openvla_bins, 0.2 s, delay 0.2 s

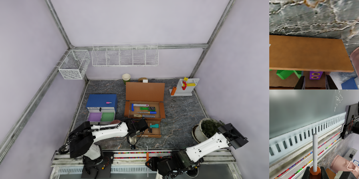R 83 465 679, -69 42 59, -72 -47 -52, 14. L -13 299 819, 1 28 96, -100 4 0, 30. Camera 888, -1 -63 -77

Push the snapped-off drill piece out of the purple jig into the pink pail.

128 128 128 128 128 128 0 129 128 132 129 129 127 80
